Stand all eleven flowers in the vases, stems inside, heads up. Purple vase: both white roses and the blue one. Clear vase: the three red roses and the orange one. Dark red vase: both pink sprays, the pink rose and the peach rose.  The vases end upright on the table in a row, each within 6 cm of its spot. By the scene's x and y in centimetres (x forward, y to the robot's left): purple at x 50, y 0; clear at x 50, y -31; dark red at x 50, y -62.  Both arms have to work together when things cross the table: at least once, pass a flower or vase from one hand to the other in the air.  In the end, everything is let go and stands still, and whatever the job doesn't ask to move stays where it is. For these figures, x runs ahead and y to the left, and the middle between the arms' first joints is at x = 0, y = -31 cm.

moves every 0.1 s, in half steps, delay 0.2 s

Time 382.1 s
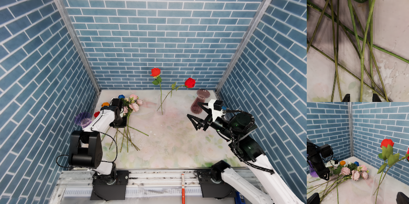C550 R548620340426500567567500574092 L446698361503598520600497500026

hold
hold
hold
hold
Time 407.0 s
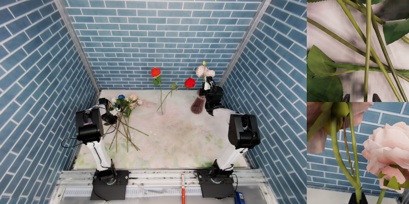C550 R592652426499504600599484502004 L425718382511597522588501452027

R494508499 L504504499
R494506499 L504504499
R494506499 L504504499
R494508499 L504502499
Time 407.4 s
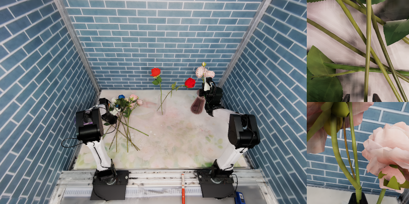C550 R592653426499504600599484502004 L425718382511597522588501452027

R494508499
R496506498
hold
hold
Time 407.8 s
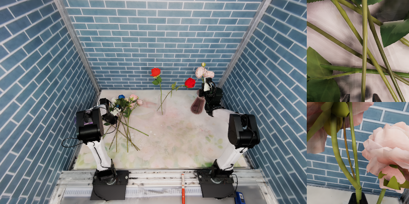C550 R592654426497504600599484504004 L426719382511597522588501452027

hold
hold
R500500500498502501526 L500500500498500501474
R502500499500502500526 L500500500498500501474
